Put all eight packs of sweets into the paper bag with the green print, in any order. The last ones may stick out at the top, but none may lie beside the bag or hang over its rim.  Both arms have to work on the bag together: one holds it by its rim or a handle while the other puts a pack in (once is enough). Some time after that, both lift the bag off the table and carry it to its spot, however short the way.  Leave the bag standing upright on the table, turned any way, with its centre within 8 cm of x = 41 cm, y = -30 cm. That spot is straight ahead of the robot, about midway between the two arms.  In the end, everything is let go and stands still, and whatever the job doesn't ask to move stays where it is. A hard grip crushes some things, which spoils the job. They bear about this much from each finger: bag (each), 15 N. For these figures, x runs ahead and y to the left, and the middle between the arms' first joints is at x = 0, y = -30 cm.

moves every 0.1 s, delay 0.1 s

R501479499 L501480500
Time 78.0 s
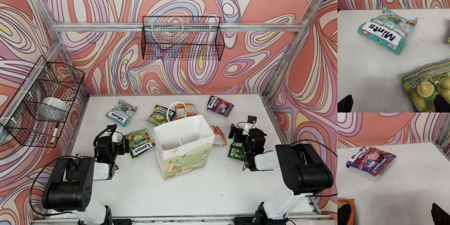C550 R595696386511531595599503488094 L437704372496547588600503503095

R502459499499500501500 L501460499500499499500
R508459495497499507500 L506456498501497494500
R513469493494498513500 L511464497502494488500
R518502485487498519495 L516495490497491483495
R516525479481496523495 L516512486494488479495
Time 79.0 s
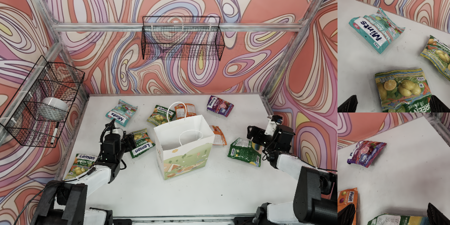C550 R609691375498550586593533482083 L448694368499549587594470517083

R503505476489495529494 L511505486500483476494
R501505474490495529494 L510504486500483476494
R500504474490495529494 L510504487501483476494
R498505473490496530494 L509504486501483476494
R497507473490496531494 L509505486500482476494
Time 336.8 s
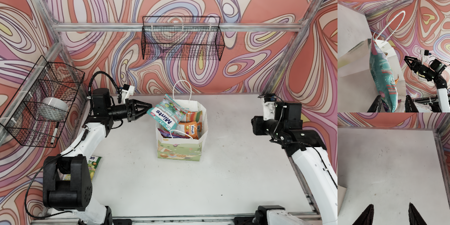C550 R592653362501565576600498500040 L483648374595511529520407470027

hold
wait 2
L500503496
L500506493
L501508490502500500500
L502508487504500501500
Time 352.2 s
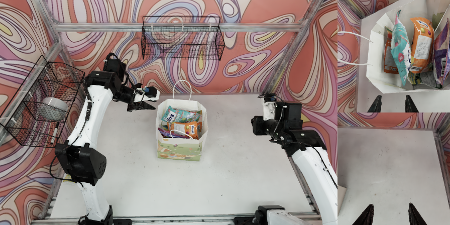C550 R592653362501565576600498500040 L486641373576562518490540409027

L476502490497493503500
L477508490494488507500
L474510495494483511500
L470513498493479513505
L468517501493476515505
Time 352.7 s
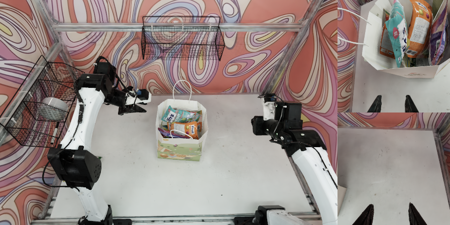C550 R592653362501565576600498500040 L477644371570568523496536407028

L467518502493475515509
L467518502493474516507
L467518501494474516505
L467518500494474516500
L467518499495474516500
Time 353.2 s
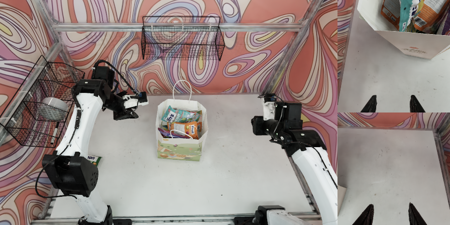C550 R592653362501565576600498500040 L467652371547582532517528405038

L469517498496474516500
L469517496497474516500
L469516496497474516500
L469515495498473517500
L470515495499473517500
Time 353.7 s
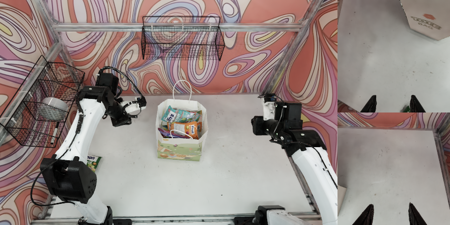C550 R592653362501565576600498500040 L458661369521591535537526411039

L470516492500473517500
L470515491501473518500
L471514491503473518500
L472514490504473518500
L472514489505473519500
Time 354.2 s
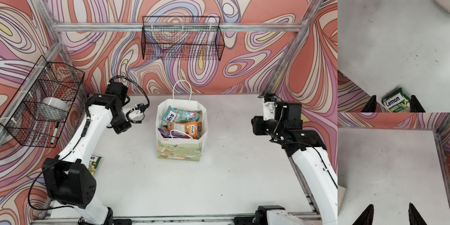C550 R592653362501565576600498500040 L451670365492594533555532422039

L471514488505473519500
L471514486506473520500
L471515485507474520500
L471516482508474521500
L471516481509474522500
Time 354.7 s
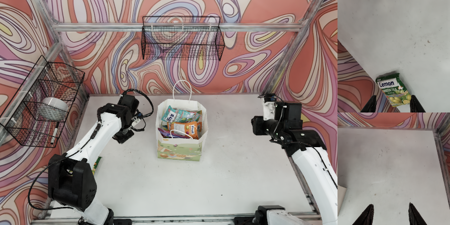C550 R592653362501565576600498500040 L444679360463589528565546439039

L470516480511475522500
L469517480511475523500
L467520478511476523500
L467521477511476524500
L468522476511478524500
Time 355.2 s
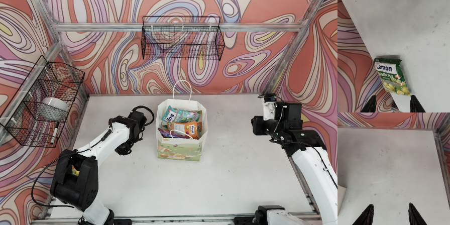C550 R592653362501565576600498500040 L437689351438576521566564462039

L470518478511481522500
L473513481510485520500
L476507484509488518500
L479505487508491516500
L482503488506493514500
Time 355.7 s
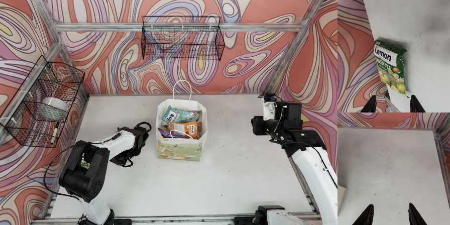C550 R592653362501565576600498500040 L430698344422562513559579482039

L484501489504494513500
L485500490502496512500
L486500490501496512500
L485500489500497512500
L486500489499497511500
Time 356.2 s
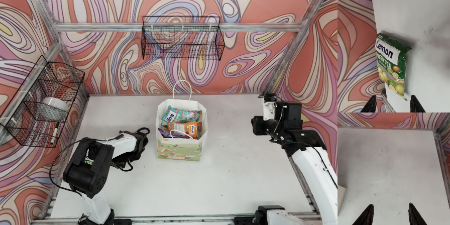C550 R592653362501565576600498500040 L427701342418555511555583492039

L486499489499498511500
L488496492498499510500
L489495493498500509500
L490494494497500508500
L490494494496500508500
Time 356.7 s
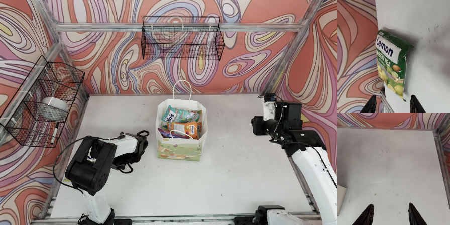C550 R592653362501565576600498500040 L426703340416553510553585496039

L490494494496500508500
L490494494496501508500
L492494494496501507500
L494495495496501505500
L496497496497500503500
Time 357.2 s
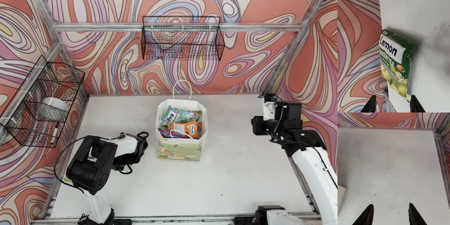C550 R592653362501565576600498500040 L425702340413549510549587495039

L497499497
L499500498
hold
hold
hold
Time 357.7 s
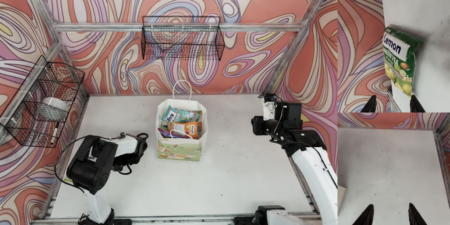C550 R592653362501565576600498500040 L424701339412547509546588492039

hold
L497513496
L493525492500501500500
L490533490
L491534494502503499500
L494526504505503498500
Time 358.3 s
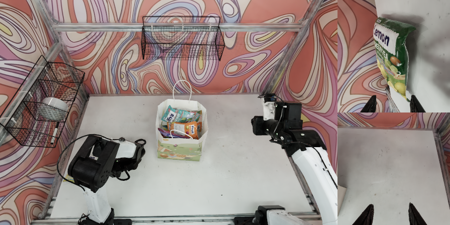C550 R592653362501565576600498500040 L421708333411546507545589489039

L496519510506503498500
L495513514506503498500
L493509513505502499500
L490506512504502499495
L490503512503502500495
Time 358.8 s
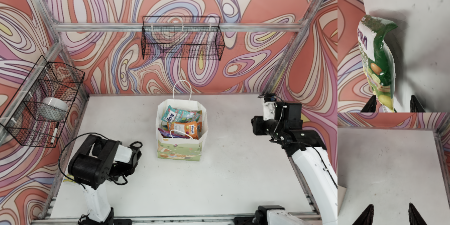C550 R592653362501565576600498500040 L417715333412547508546588490038

L489502512503503499495
L490502512504503499500
L490502512504502497495
L491501513504502497495
L492499513504502496495
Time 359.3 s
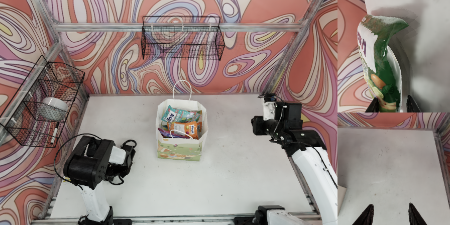C550 R592653362501565576600498500040 L411716333411545508544589489030

L494497514505503496495
L495496514506503497495
L495494514506503497495
L494491514506502497495
L496492514506502497500
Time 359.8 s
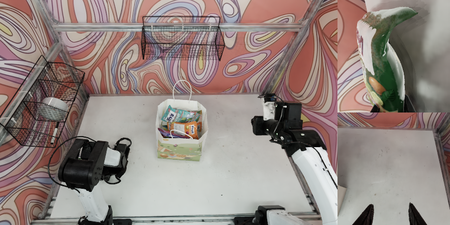C550 R592653362501565576600498500040 L407715333411546507544589487021

L500493514506502497500
L503496513505502497500
L503497511505502497500
L503497511506502497500
L503497511506502497500
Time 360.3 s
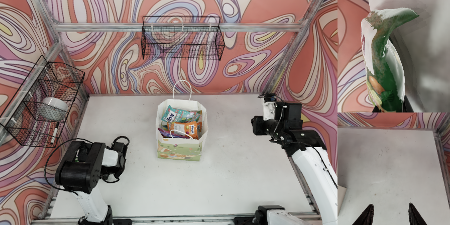C550 R592653362501565576600498500040 L406714334411546508544589487019

L503498510506501497500
L502499507504501498500
L501500504
L501500503
hold
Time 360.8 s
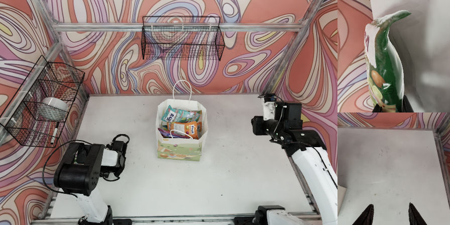C550 R592653362501565576600498500040 L406714337413547511546588490019

hold
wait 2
L500500500500500500494
L500500499500499500494
hold
hold
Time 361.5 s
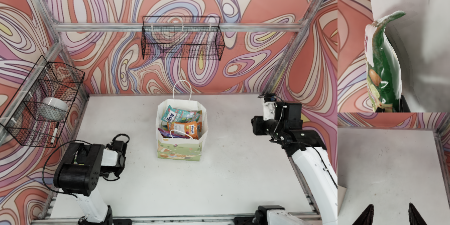C550 R592653362501565576600498500040 L406714337413548512547588491014

hold
hold
hold
hold
hold
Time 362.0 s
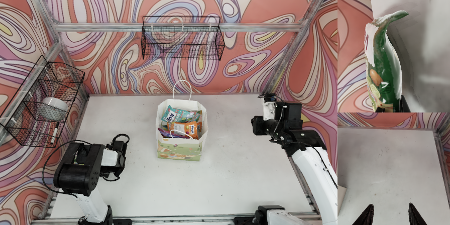C550 R592653362501565576600498500040 L406714336413548511547588491014

hold
hold
L500500501500501500505
L500500501500501500505
hold
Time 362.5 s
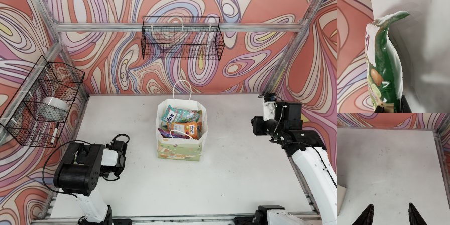C550 R592653362501565576600498500040 L406713337413548511547588491017

hold
hold
hold
L500501499500500500491
L500501499500500500491
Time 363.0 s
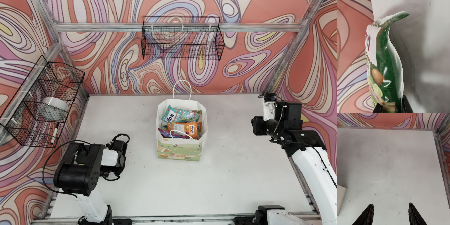C550 R592653362501565576600498500040 L406713337413548512547588491016

L500501498499500500495
L500501498
L500501498
L500500498
hold
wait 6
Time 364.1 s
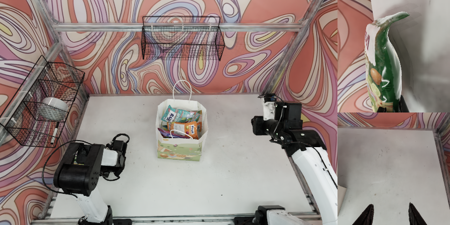C550 R592653362501565576600498500040 L406713337413548511547588491011

hold
hold
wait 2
L499500501501500500504
L498500501
L498500501501500500496
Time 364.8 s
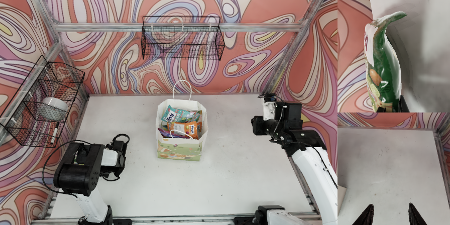C550 R592653362501565576600498500040 L406714336413548511547588490013

L498499503502500500494
L499499504
L499499504
L499499504
L499498503
